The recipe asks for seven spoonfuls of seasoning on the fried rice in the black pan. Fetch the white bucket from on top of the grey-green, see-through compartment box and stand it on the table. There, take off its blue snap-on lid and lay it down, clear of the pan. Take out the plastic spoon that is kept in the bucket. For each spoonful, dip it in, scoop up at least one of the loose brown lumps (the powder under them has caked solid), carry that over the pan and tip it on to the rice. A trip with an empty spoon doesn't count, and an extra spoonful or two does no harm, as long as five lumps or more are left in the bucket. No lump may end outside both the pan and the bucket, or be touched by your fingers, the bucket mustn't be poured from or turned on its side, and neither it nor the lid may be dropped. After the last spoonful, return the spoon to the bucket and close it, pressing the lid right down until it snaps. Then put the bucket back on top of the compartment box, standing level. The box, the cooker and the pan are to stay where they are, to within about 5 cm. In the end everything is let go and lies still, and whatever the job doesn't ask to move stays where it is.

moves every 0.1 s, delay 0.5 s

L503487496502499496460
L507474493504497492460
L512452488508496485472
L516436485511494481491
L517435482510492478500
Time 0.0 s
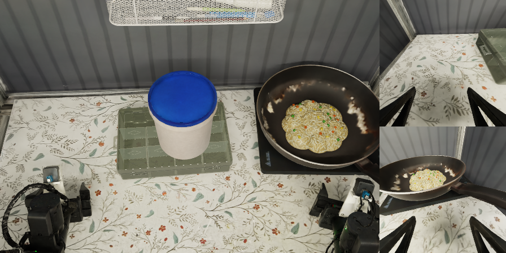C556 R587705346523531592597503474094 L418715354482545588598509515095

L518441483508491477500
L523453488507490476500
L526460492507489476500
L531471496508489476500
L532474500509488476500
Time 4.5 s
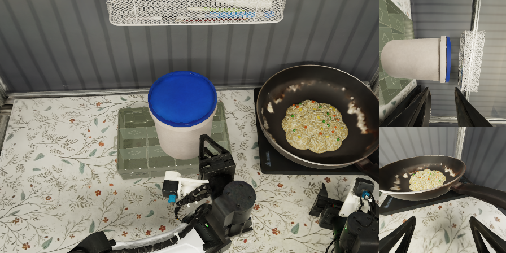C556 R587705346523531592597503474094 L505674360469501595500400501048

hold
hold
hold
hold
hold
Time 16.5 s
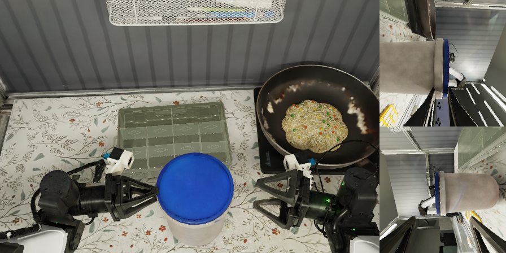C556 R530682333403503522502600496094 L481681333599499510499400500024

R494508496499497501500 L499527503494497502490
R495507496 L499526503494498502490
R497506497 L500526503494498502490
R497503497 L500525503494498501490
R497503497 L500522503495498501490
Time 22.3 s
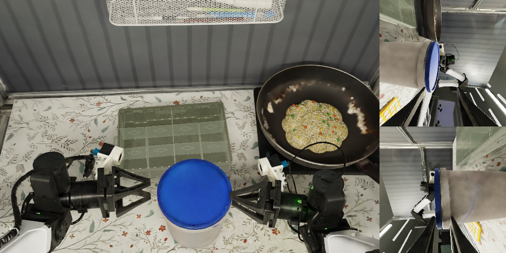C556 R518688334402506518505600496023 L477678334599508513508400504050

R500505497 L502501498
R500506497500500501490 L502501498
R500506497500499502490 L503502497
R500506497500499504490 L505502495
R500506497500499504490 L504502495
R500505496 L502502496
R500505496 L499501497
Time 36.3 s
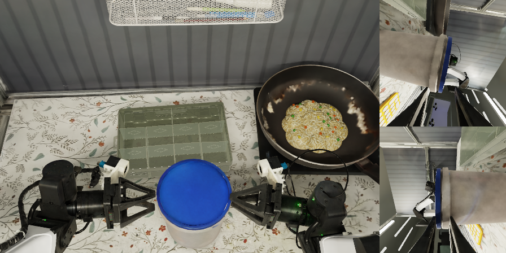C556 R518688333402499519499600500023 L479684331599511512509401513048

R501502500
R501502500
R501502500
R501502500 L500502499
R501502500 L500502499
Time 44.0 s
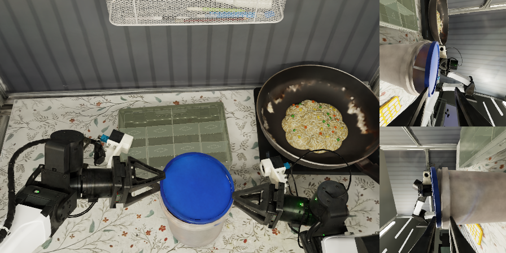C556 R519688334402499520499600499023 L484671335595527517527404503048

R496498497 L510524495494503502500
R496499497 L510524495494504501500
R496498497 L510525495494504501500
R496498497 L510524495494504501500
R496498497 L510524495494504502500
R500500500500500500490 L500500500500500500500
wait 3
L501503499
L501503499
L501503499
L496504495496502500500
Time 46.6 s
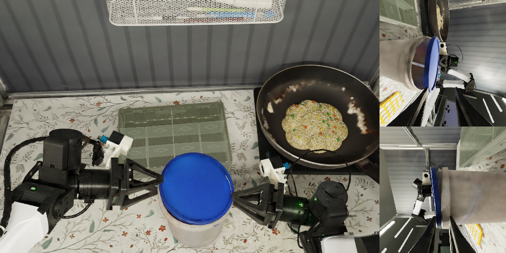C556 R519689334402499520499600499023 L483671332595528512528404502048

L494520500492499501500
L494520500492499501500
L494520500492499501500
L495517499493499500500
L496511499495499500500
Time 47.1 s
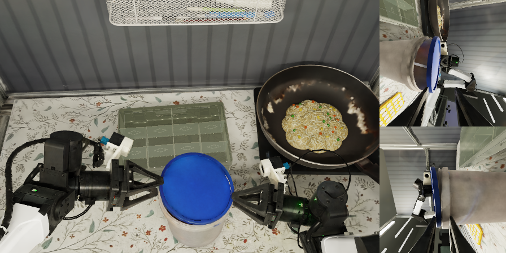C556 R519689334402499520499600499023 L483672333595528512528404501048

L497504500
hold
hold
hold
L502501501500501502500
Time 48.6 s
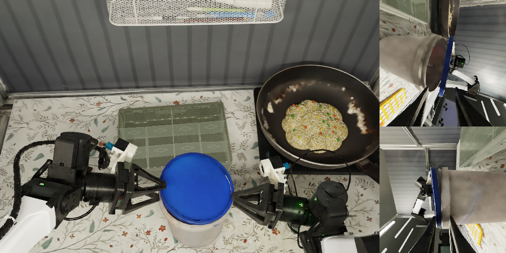C556 R519689334402499520499600499023 L484678332593535508535407510048

L503502503501498504500
L502502503500498504500
L502502503500498504500
L501502502500499503500
L500502501
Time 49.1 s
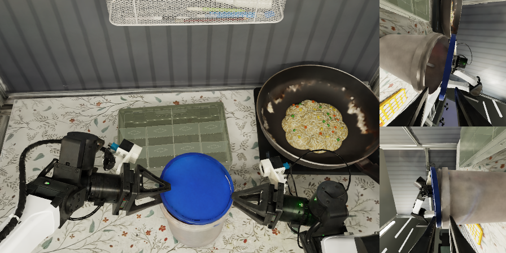C556 R519689334402499520499600499023 L485679332593537508536407510048

hold
hold
hold
hold
R500499500500500500540 L500498502501500498460
R500499500500500500540 L500496503502499495460
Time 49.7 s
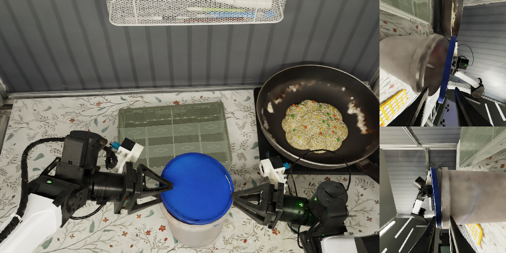C556 R519689334402499520499600499023 L486679333592539509538408510048

R500497501502500500536 L501491504503499491473
R500484504511501501507 L501488504504499489489
R500483503512501501500 L501488503503499489490
R500482503513501501500 L500489501503500492490
R500482504512501501500 L499490500503500494491
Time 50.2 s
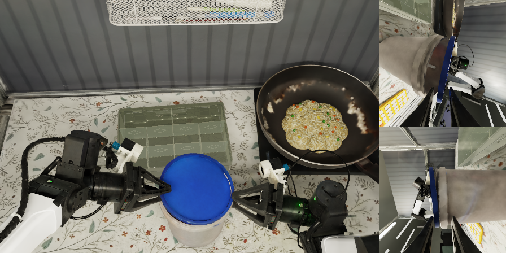C556 R519692333402502519500599488061 L486680333591540509539408510012

R500483503512501501500 L499492499502500496491
R500484503511501501500 L498495498501500497492
R500486503509501501500 L498496498
R500490503506501500500 L498496498
R500494502504501500500 L498496498
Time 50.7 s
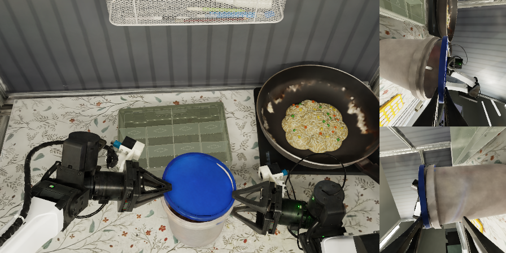C556 R519693333402502519500599488067 L487678335594532510531405508010

R500498501 L499496499
L499497499
R500503500 L500498500
R500503500
R500502500
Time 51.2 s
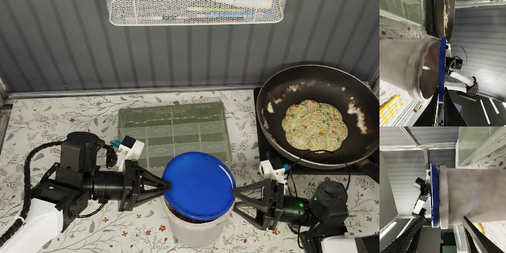C556 R519688333402499519499600498067 L487677334595530511529405508009

R500503500
R500502500
R500502500
R500502500
R500502500
R504502499498500500485 L500495499501500498492
R509502498498500500485 L500492499501500495492
R517502496498500500492 L500486498502500492492
R523502493498501499500 L501480497502500489492
R517501484496507496500 L501474498503499487492
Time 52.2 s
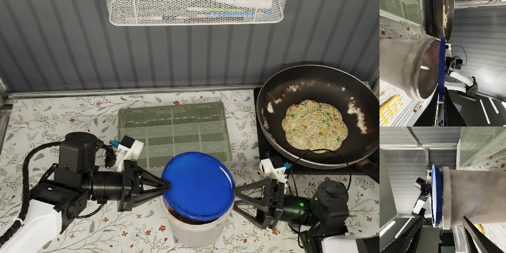C556 R519688334402499520499600499067 L487677334595529511529404507009

R506499475495513493500 L500469499504498485492
R497500472495519491500 L495474506504491488492
R493506477494523491500 L490480512504484492492
R493515483491527492500 L487486519504477496492
R495519488489530493500 L486489523504473498492
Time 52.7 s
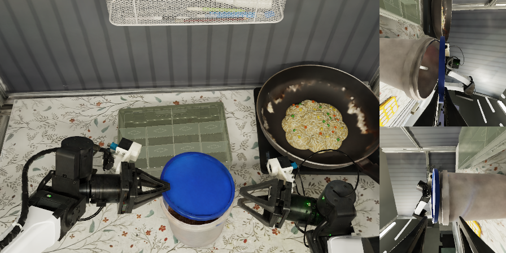C556 R525687332403501526501600497053 L486675334597521514520402509009

R495518491491533494500 L485492527503471499492
R497515494492535496500 L485495528502471499492
R498515496492536497500 L486496530502470499492
R501514500493538498500 L488495529502470499492
R503513503494540499500 L488494529503470499492
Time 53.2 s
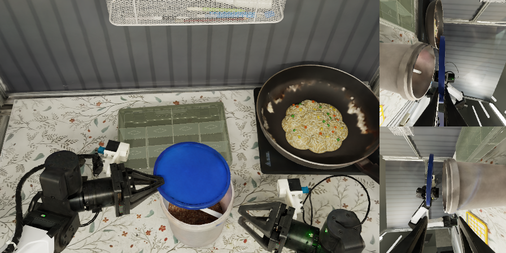C556 R519684320413510548509600496053 L482672337592515536512401510009

R504511504496541500500 L487493530503469499492
R505508506497542500500 L486492530504468499492
R503498509500542502500 L486492531504468499492
R500486511503542506500 L485494533504468499492
R498485511504541507500 L485497535503467500492
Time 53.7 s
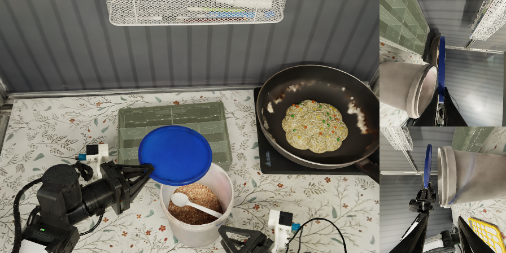C556 R510687311431517571512599489053 L477674346574519565511402516009

R498490511503539506500 L487509535503470499492
R499494512502536505500 L489515533504473499492
R504499509501528503500 L491510527506479498492
R509505510501519501500 L495513518506486497492
R512509510500512498500 L498516511507492496492
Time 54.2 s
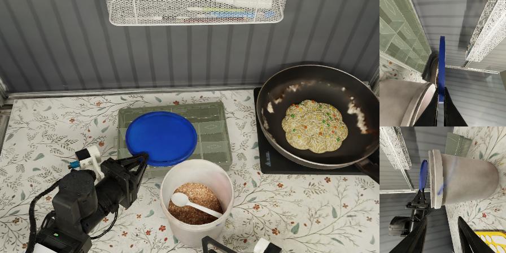C556 R504689310461520590512598484053 L473677353549521584509402519009

R510511512500508498500 L500527507506496496492
R506508511500505498500 L502525504505497497492
R504506511500504499500 L503521504505498497492
R502504510 L504512504507499496492
R501504509 L505512504507499496492
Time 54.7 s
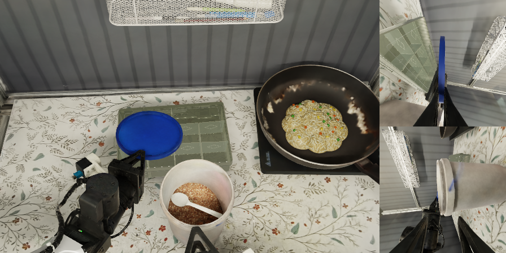C556 R501686313487516598502599484053 L470687361529521593507402520009

R500504508 L504514503505499497492
R498504507 L504511503504499497492
R498504506 L504506502505499497492
R498504505 L504505502504499497492
R498505504 L503506501503499498492
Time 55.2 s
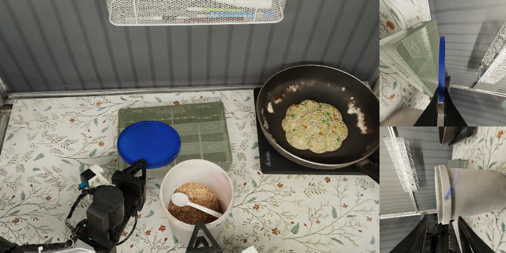C556 R502688317491516598502599484053 L469700361527521594507402520009

R498505503 L503507501503500498492
R498505503 L503508501503500498492
R499504503 L504510501
R500502502 L504509501
L503507500
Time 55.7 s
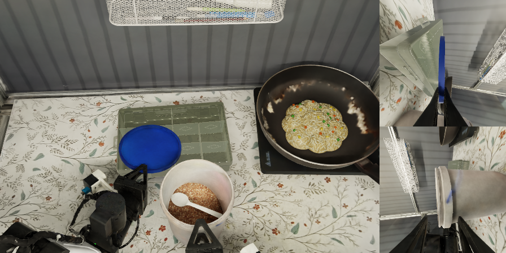C556 R502687318492515598502599485053 L469705361527520594506402519009

L503507500
L503507500
L503506500
L503506500
L503506500
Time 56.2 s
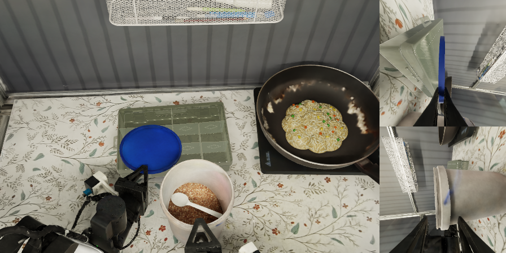C556 R502689319492516598503599484053 L470706362527517595505401516009

L502505500
L502504500
L502504500
L501504500
L501504500
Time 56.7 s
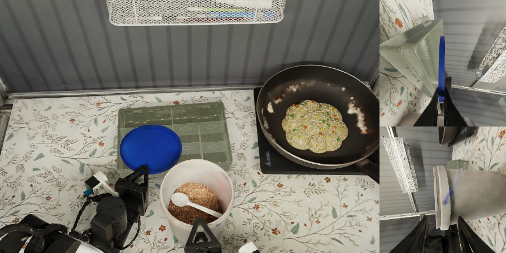C556 R502689319492516598503599484053 L470706362527515595504401515009

L501503500
L501504500
L501503500
L501503500
L501503500
L501503500
L501503500
L500503500
L500503499
L500503499
R500500500500500500460 L500503499499500501540
R500500500500500500460 L500503499499500501540
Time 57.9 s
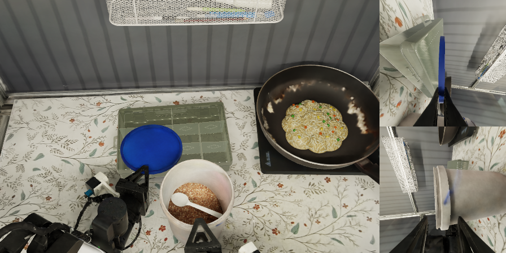C556 R502689319492516598503599484053 L470706362527515595504401515009

R500500500500500500467 L499499500500500500530
R500500500500500500478 L499489501503499498500
R500500500500500500478 L499486502505499498500
R500500500500500500478 L499486502505499498500
L499486502505499498500
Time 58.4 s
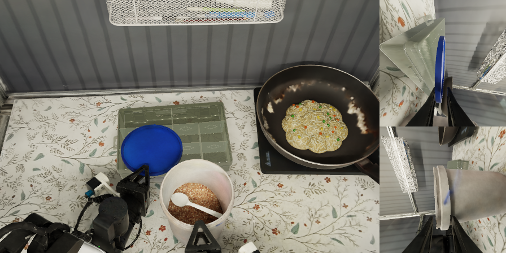C556 R502689319492516598503599484023 L470710361527520594506402519046

L499487502504499498500
R500495499 L499491502504499498500
R500490498502500500490 L499496501503499498500
R503485499503496500490 L499503501
R506481500504491501490 L499512501
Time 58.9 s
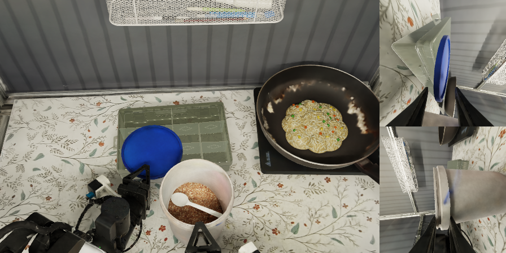C556 R502689319492516598503599484023 L470710361527520594506402519050

R510482500503485502490 L499515500
R513483500503481503490 L499514500
R511484501503478504490 L497507495
R508484501504476504490 L496506491
R504485501504474505490 L493508483
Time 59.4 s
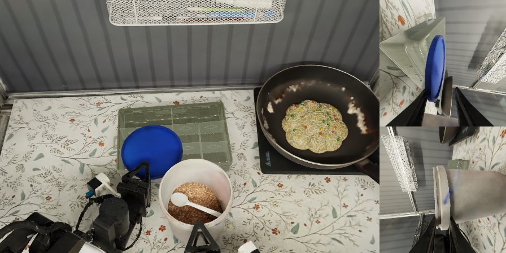C556 R503688319487516598506599484023 L471709362527516595504401515050

R502485499504473505490 L492507478
R499485498504471505490 L492502475
R497486497504470505490 L492495476
R495486496504469505490 L493476480503499498500
R493486494504469505490 L494462484503499498500
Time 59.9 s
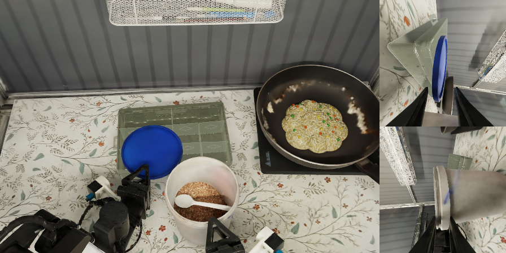C556 R510688322468518593509598484023 L470711360527517595504401516050

R489486490504473505490 L495464490
R488487488503473505490 L496469491
R489487488503474505490 L495482491494499504500
R490487489503475505490 L496488490492500505500
R491487492503473505490 L496497493492500504500
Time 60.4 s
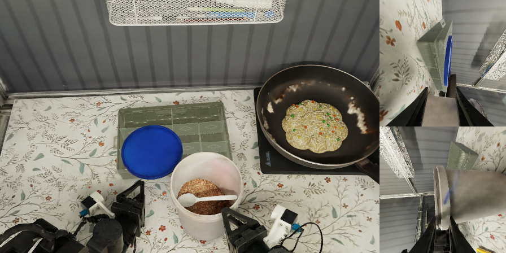C556 R516688327447519583511598485023 L467708351528516595504401515050

R490487494503471505490 L498511497492500505500
R489486496503468505490 L500519499492500505500
R489486495503466505490 L500516500494500504500
R489486494503466505490 L500511500495500503500
R490486493503466505490 L500510500496500502500
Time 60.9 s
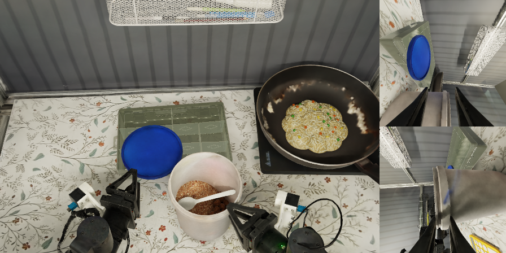C556 R518688329429518568512598486023 L466690348528510596501400510050

R490486493503466505490 L501508501497500502500
R491486493503466505490 L501503501
R492486494503466505490 L501502501
R494487494503467504490
R495491492503472503490
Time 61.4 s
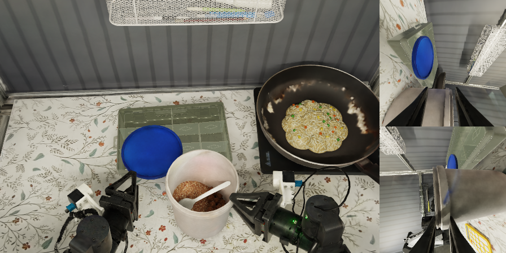C556 R519688334412517545513598488023 L466693347527516595504401515050

R495494488503477503490
R496497485503481503490
R496497485501485504490
R497499485499488503490
R498501485498491503490
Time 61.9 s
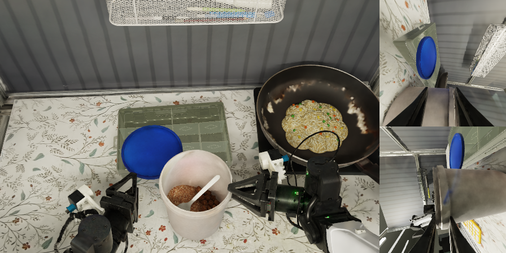C556 R518688339403516517515599492023 L466694347527517595505401516050

R498503486496493502490
R498505487495494502490
R498504488495495502490
R498504489495495502490
R498504489495496502490
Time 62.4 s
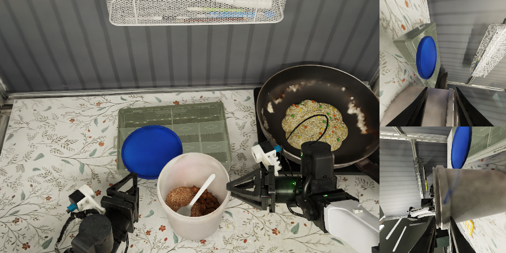C556 R517688339402516508516599499023 L466694347527517595505401516050

R499504490495496502490
R499504490495496502490
R499504491496496502490
R499503492496497501490
R499503494496498501490
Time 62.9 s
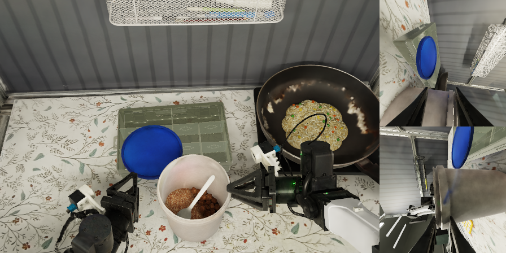C556 R517689338401516507516599499023 L466695347527517595505401516050

R499503495496499501490
R499503497496499500490
R499503497496500500490
R499502497496500500490
R499502497497500500490
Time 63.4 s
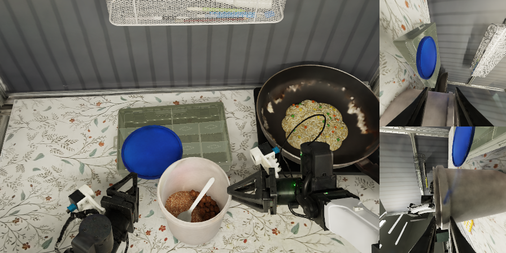C556 R518689337401515504515599499023 L466695347527517595505401516050

R499502498497500500490
R499502498497500500490
R499502498497500500490
R499502498
R499502498
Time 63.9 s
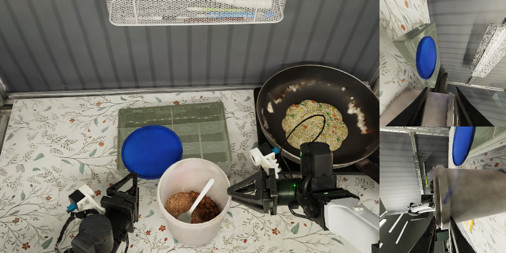C556 R517689336401514504514599499023 L466694347527517595505401516050

R499502498
R499502498
R500502499
R500502499
hold
hold
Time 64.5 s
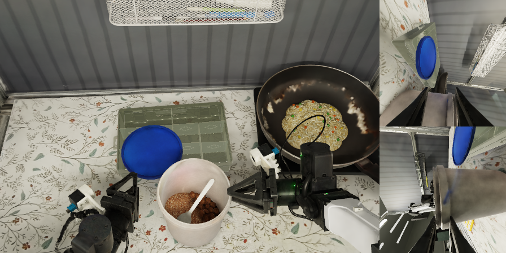C556 R517689336401514503514599498023 L466694347527517595505401516050

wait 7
R500501499499500500540
R500501499499500500540
R500500501501500500532
R502489511512501501500
R503485514516501501500
R502485514516501501500
R501485513516501501500
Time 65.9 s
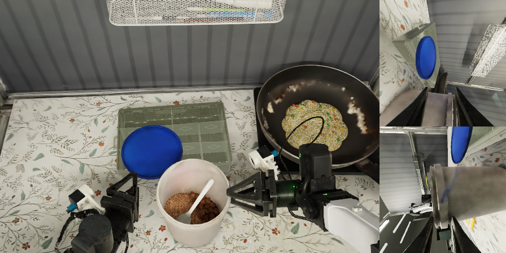C556 R517693332401516500516597484061 L466694347527517595505401516050

R506486510514502501500
R511488507510503501500
R518490504508505501500
R522490501506505501500
R517485492510508497500
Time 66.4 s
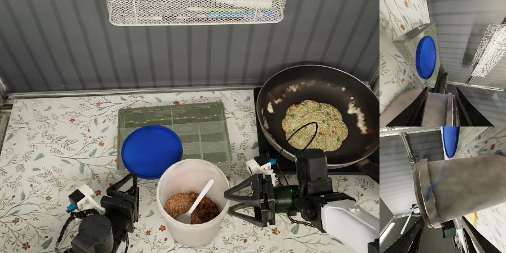C556 R516692333401516500515598487063 L466694347527517595505401516050

R512482485513510492500
R506480480515512487500
R504480484517514484500
R502486485515515482500
R502493485512515481500
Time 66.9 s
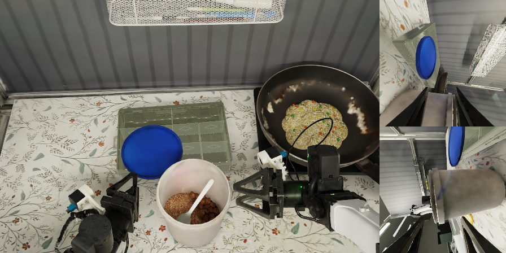C556 R524689336402516510515599495063 L466694347527517595505401516050

R502496485511515479500
R503497486510514477500
R503499485509513475500
R503499485508511473500
R503495487508509472500
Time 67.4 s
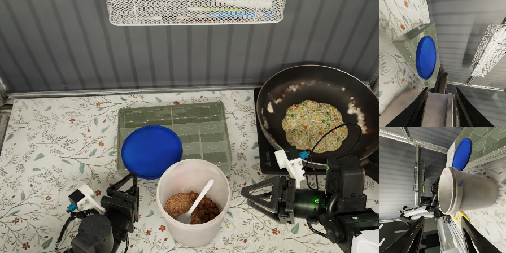C556 R525677329408527529533593516063 L466694347527517595505401516050

R503490488509508471500
R504492488508506470500
R504494487507505470500
R505496490506504470500
R505497493505502470500
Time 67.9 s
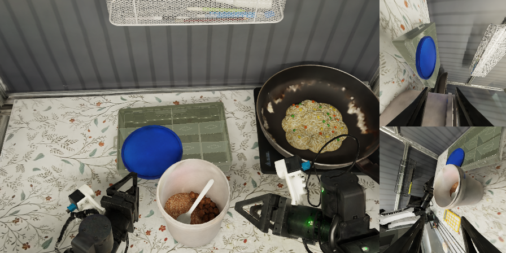C556 R522674321420545540556579523063 L466694347527517595505401516050

R504500500504499470500
R502503503502497470500
R501506506501494471500
R499506507500491473500
R498506511499488474500
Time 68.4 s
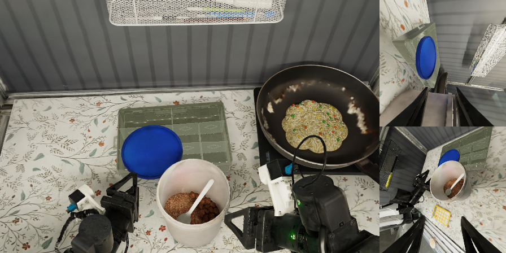C556 R519667315440566544580551532063 L466694347527517595505401516050

R497507512498486476500
R496507511498485478500
R497508508497486480500
R498506505497487483500
R501505502498491488500
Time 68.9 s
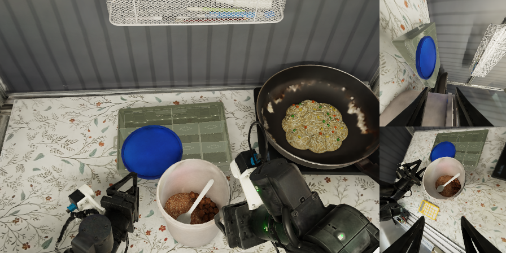C556 R515668318458583537587524543063 L466694347527517595505401516050

R502505501499493489500
R502504501499494490500
R498503504499494490500
R497504505498493490500
R498506505498493489500
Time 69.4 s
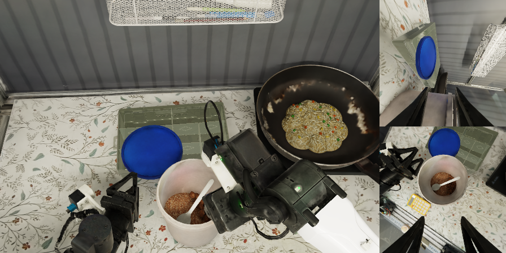C556 R512669323468590529582511556063 L466694347527517595505401516050

R500506502498495491500
R503505499499498493500
R504504497499499495500
R503502498500500497500
R502501499
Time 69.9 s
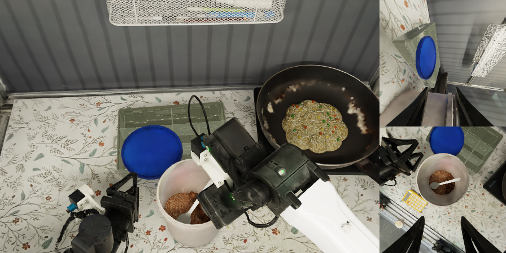C556 R510669325475594524577504564063 L466694347527517595505401516050

hold
hold
hold
hold
hold
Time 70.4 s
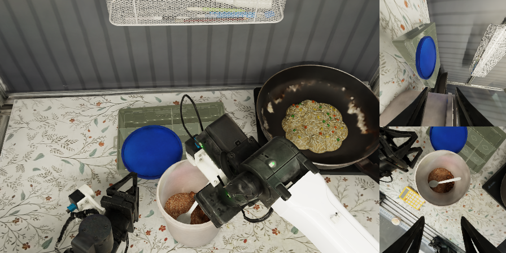C556 R511670325477595522576503565063 L466694347527517595505401516050

hold
hold
R498502502499505501461 L501493494
R497504504499510501461 L502486488
R495506508499518503480 L503476479
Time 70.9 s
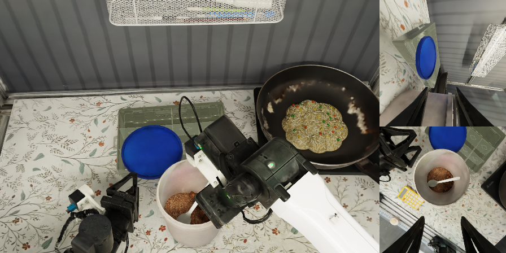C556 R511670325479595523576501565063 L466694347527517595505401516050

R494508511499523504500 L502468473
R494506510500519504500 L498480479
R494506512500521505500 L497489477499500504500
R493508513500524505500 L498495473500502506500
R494507511500519504500 L500498477500503506500
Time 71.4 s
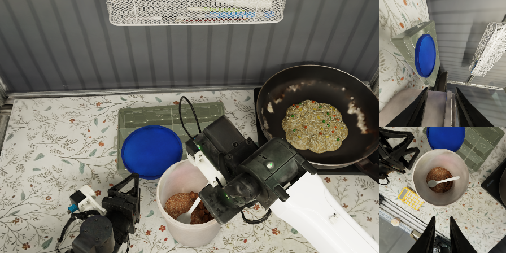C556 R511671325480595524581502558025 L469688344529514595504401513050

R494508512500521504500 L499497472504506508500
R494508513500524505500 L500500469507509511500
R493508515500528506500 L503500460511513513500
R491508517500530506500 L505495457514516513500
R491507517501530506500 L508492458516517513500
